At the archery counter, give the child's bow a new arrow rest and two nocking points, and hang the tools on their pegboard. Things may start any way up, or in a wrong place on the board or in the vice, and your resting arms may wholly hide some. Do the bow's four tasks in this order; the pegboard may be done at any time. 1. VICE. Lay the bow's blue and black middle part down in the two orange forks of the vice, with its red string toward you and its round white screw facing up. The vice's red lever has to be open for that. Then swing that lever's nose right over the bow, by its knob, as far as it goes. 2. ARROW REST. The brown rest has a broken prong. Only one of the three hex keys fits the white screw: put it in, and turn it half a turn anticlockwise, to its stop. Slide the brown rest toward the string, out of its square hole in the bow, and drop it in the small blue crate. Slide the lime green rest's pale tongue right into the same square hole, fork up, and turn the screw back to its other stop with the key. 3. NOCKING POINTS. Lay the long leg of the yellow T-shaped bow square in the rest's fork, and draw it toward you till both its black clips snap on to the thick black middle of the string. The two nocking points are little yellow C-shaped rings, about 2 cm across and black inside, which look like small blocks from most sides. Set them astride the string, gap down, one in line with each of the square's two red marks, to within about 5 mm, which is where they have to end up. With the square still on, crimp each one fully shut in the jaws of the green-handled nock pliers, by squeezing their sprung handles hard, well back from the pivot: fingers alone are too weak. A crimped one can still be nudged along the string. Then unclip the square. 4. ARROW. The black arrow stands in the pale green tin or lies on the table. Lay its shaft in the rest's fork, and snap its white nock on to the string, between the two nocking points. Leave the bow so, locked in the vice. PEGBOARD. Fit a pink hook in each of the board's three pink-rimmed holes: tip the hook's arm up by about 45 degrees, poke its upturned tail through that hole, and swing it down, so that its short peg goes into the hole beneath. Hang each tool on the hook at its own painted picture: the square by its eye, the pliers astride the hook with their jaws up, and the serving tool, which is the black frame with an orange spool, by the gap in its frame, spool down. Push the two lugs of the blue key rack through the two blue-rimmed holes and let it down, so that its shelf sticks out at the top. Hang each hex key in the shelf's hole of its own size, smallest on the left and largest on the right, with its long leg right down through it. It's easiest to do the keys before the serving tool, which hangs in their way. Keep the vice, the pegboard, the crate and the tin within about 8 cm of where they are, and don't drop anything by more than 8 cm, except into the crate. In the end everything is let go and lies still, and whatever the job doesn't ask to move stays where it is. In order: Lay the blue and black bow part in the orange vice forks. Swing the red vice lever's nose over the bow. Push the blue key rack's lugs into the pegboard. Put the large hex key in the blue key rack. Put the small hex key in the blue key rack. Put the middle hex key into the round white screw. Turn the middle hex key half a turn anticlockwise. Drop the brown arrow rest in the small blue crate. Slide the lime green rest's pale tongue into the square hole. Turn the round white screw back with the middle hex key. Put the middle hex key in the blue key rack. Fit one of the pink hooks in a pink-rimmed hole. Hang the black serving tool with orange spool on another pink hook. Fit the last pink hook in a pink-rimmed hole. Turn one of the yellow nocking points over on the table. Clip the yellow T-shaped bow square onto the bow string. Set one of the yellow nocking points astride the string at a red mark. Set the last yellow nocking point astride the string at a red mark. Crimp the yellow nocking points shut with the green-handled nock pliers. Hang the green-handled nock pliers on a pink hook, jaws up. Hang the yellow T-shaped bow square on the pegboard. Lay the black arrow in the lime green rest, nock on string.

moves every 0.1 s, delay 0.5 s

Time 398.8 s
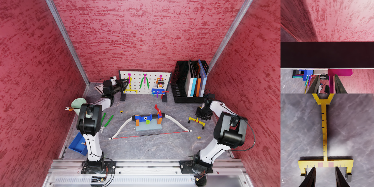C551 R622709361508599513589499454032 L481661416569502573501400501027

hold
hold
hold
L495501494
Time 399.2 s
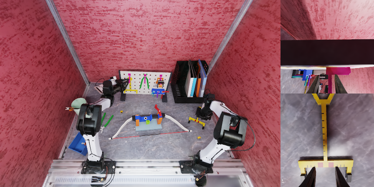C551 R622709361508599513589499454032 L481661416569501573501400500027

L490500489
L485501482498501500500
L479501480497500500500
L482508480490498501500
L489516482484497502500
L494525484478496503500
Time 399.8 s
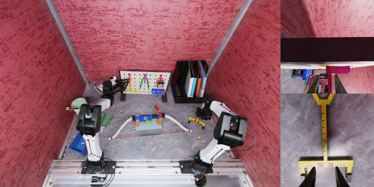C551 R622709361508599513589499454032 L480661415569502573501400501027

L494534485473494503500
L492541486470492503500
L491545485468492504500
L492546484468491504500
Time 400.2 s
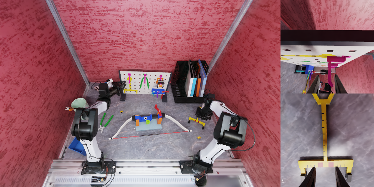C551 R622709361508599513589499454032 L475661408567504574501400505027

L493544483468492504500
L493540482469492504500
L493536482469491503500
L493532482470491503500
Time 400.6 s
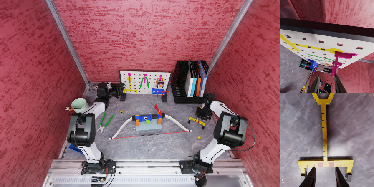C551 R622709361508599513589499454032 L472665404563520575503403524027

L494531481470491503500
L493531480470491503500
L493532479469491502500
L493536478468490502500
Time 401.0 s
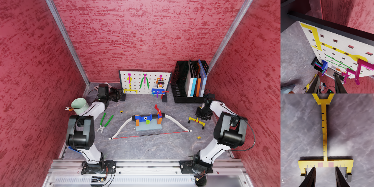C551 R622709361508599513589499454032 L469676399555543571503413549027

L493540477466490503500
L493545475465490503505
L493547474464490503505
L493545472464490503500
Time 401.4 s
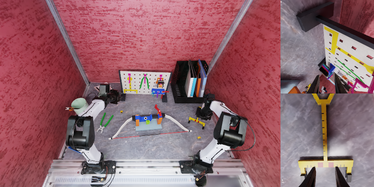C551 R622709361508599513589499454032 L467682394548560564501427568027

L493543472464490503500
L493540471466491503500
L493537472469491503500
L494533473472492503500
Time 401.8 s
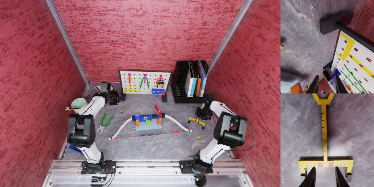C551 R622709361508599513589499454032 L465688390543574552497444583031

L495526478477494502500
L496523480480494502500
L496521481481495502500
L496521481481495502500
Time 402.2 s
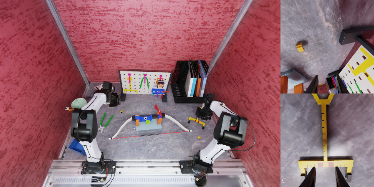C551 R622709361508599513589499454032 L463696386537586535491466594032

L496522482481495502500
L496522481481495502500
L496521481481495502500
L497518483483495502500
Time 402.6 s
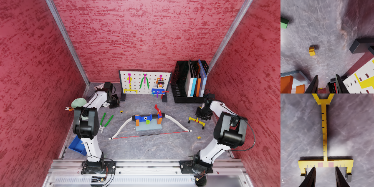C551 R622709361508599513589499454032 L462700383535591524487479597032

L497516484486496501500
L498514485487497501500
L498514486488497501500
L499514486488497501500
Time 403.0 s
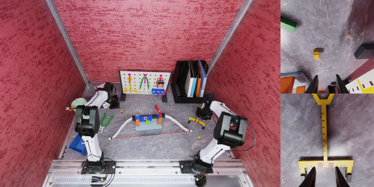C551 R622709361508599513589499454032 L461702381533593518485486598032

L498513487489497501500
L498512488490498501500
L499507490493499501500
L499502494496499500500
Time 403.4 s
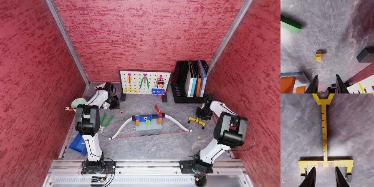C551 R622709361508599513589499454032 L461703380533593515484490598032

L500500497
hold
hold
hold
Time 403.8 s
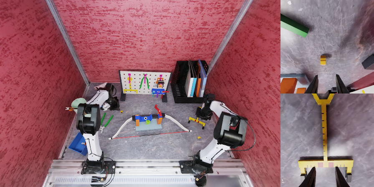C551 R622709361508599513589499454032 L461706378532594509482497598032

hold
L503507501500503500500
L506513501501505500500
L506513501501505500500
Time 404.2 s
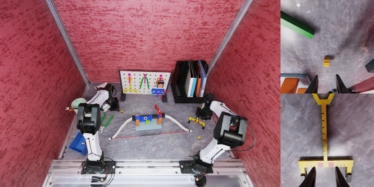C551 R622709361508599513589499454032 L461707377532595506481500598032

L507515501501505500500
L507516500501504501500
L506516499500504501500
L506516498500503500500
L505515499
L505515498
L505515498
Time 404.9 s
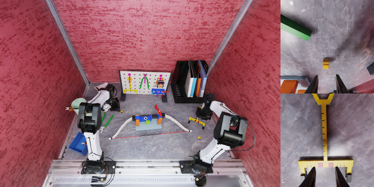C551 R622709361508599513589499454032 L462709378532595506483500599032

L506515498
L505512499
L504509499
L503508498
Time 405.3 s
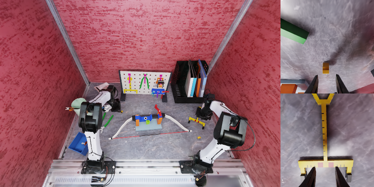C551 R622709361508599513589499454032 L463712378532595505484500599032

L502507497
L502507497
L502507497500501501496
L502505497
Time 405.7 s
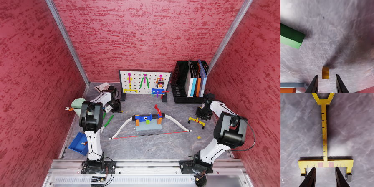C551 R622709361508599513589499454032 L464715378532595506485499599032

L501503499
hold
hold
hold
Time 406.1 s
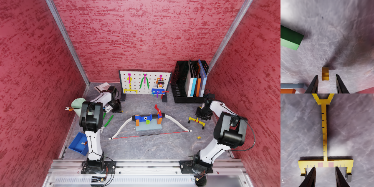C551 R622709361508599513589499454032 L464715378532595506485499599031

L499500500500500500472
L499500499500500500472
L500500499500500500490
L500500499500500500490
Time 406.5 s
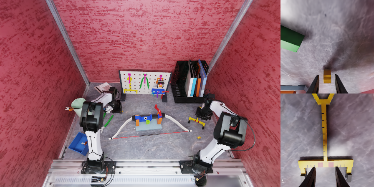C551 R622709361508599513589499454032 L465716377532595505486499599029

L500500499500500500490
hold
hold
hold
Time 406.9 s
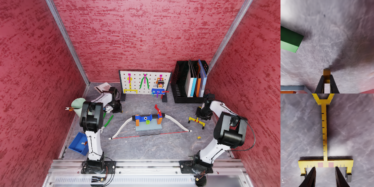C551 R622709361508599513589499454032 L464716378532595506486499599011

hold
L500489499
L500479499
L501474500502505503490
L502470501505510505490
L504468505510516508490
L505469506513520510490
L504471509515523511490
L503472511515523512490
L502474514515524513490
L502475515516524513490
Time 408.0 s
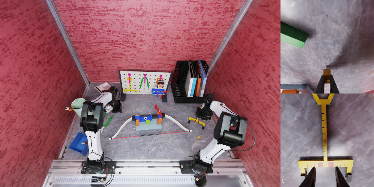C551 R622709361508599513589499454032 L464714376529596504490499600011

L501476515516524513490
L501477515516524513490
L500480516516524514490
L500483515515524514490
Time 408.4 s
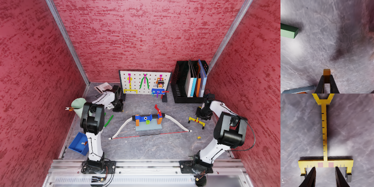C551 R622709361508599513589499454032 L466711377520598507512490599011

L500487513514524515490
L500488513514524515490
L500488513514524515490
L501488514514524515490
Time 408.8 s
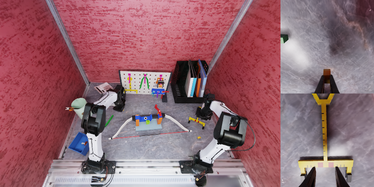C551 R622709361508599513589499454032 L467710378510599512536485592011

L501488515514524515490
L501489515514525514490
L502488514514524514490
L502487515514524513490
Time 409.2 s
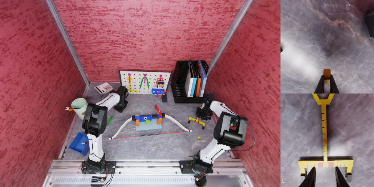C551 R622709361508599513589499454032 L468711379501598518559485580011

L504485516515522512490
L505483517515521511490
L505482517514518510490
L505480518514517509490
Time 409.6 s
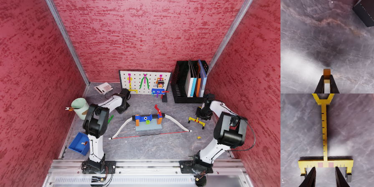C551 R622709361508599513589499454032 L468714379493597524578490562011

L506481518513515507490
L505481517513513506490
L505484517511509504490
L505487515510506502490
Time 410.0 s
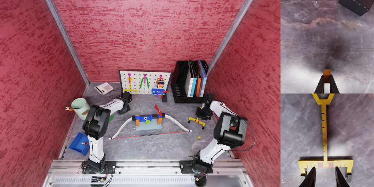C551 R622709361508599513589499454032 L469716378488594531590497544011

L505490514509504501490
L504493512507503500490
L504492510506502500490
L504494508505501499490
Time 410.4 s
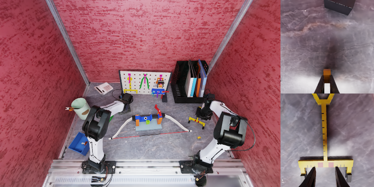C551 R622709361508599513589499454032 L469716379486591538595502530011

L503495508504501499490
L503496507504501500490
L503497506503501500490
L503497505
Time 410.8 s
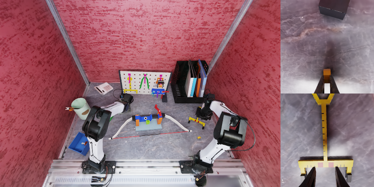C551 R622709361508599513589499454032 L470716381486589543596502527011

L503498505
L503498505
L503498504
L503498504
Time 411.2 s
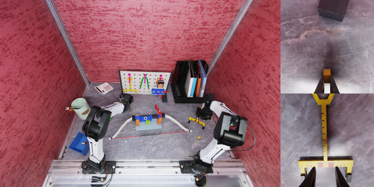C551 R622709361508599513589499454032 L470716382486589544596501527011

L503498504
L503498504
L502498504
L501498504
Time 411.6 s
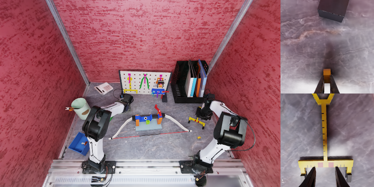C551 R622709361508599513589499454032 L470716382486588545596501527011

L501499504
L500499503
L500499503
L500498502
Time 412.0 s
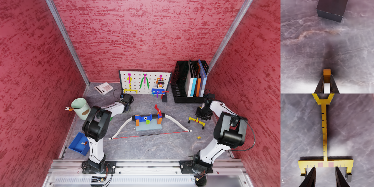C551 R622709361508599513589499454032 L470716382487588545596501526011

L500499502
L500499502
L500498501
L500498501
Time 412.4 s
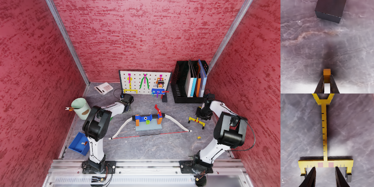C551 R622709361508599513589499454032 L470716383487588546597501526011

hold
L500498501
hold
hold
hold
hold
L499500500500500500514
L499500500500500500512
L500500500500500500510
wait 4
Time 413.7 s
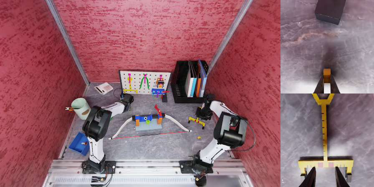C551 R622709361508599513589499454032 L471716383487588546597501526017

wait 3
L500495497
L501489494
L502480489
L504470485
L504470488
L503476493
L501486496
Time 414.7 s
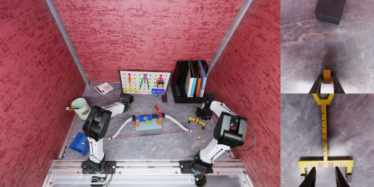C551 R622709361508599513589499454032 L470716383487588546597501526023

L500492496
L500492497
L501492498
L501492499
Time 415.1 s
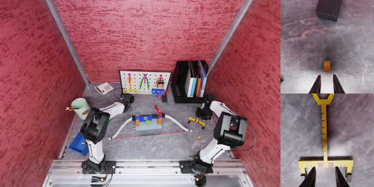C551 R622709361508599513589499454032 L472711380487588546597502525023

L501492500
L501496500
hold
hold
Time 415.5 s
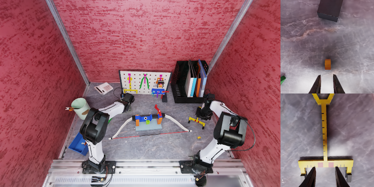C551 R622709361508599513589499454032 L471711379486588545597502525023

hold
R501508502
R501514503
R502517504
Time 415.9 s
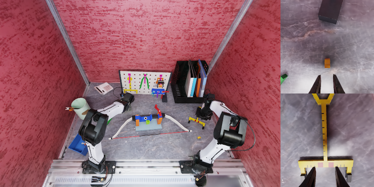C551 R622709361508599513589499454032 L472708379487588546597501526023

R501520502
R501518502
R501516502
R501513502
R501512502
R501513501
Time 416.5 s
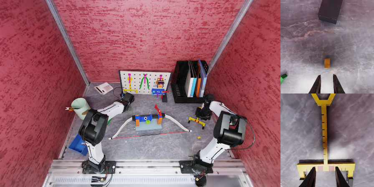C551 R622712362508599513589499454032 L472708379487588546597501526023

R501513501
R501513500
R501510500
R501507499
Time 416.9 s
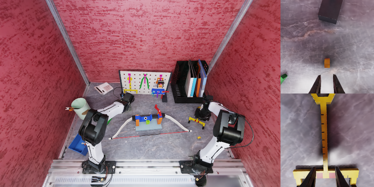C551 R623715363508599513589499454032 L472708379487588546597501526023

R500506499
R500506498
R500505498
R500503498500500500495
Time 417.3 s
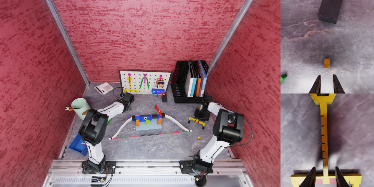C551 R623718363508599513589499454032 L472708379487588546597501526023

R500501499500500500495
R500501499
hold
hold
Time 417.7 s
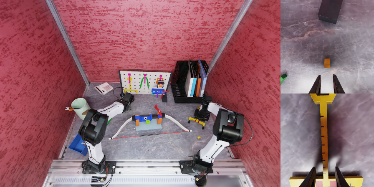C551 R623719363508599513589499454032 L472708379487588546597501526023

hold
R500500499500500500472
R500500499500500500472
R500500498499500500490
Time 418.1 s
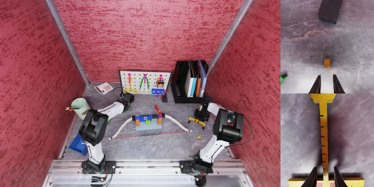C551 R623719363507599514589500454028 L472708379487588546597501526023

R500500498499500500493
R500500499499500500493
R500500498499500500493
hold
hold
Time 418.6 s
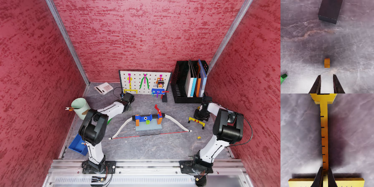C551 R623719363507599514589500454007 L472708379487588546597501526023

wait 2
R499490499 L499493501497506501500
R497480499 L498486503493513503500
R483478497500501500493 L498483503491519504500
R469479494 L499484504490522503500
R471481496503502499493 L497494498490518503500
R466486496504503499493 L497500495489519503506
R466490497504505499493 L499501495489521503506
R472491499504505499493 L499499497491518502500
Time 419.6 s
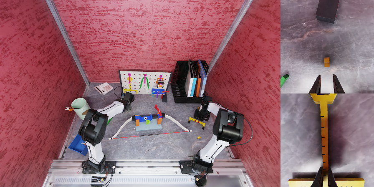C551 R622719362507599512589500454007 L472706380488588545598503520023

R474491502505504499493 L499497499492520501500
R479492503506505499493 L500497499491522500500
R486493504506505498493 L500498499491525500505
R491495507506504499493 L500498499491527500505
